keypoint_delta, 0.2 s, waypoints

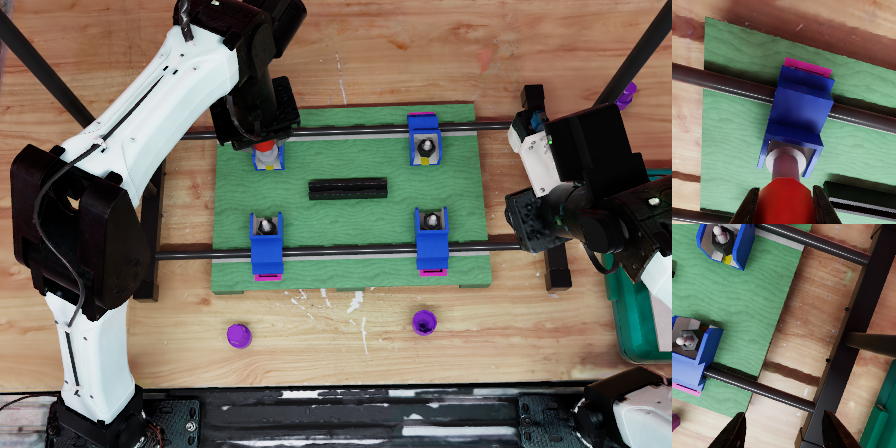R 215 712 258, -13 92 36, 94 0 35, 49. L -121 746 370, 0 100 -1, 96 0 28, 30. Camera 846, -3 95 32, 100 3 0

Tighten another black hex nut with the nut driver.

R500500499500501500500501500 L498503499487500476510500527
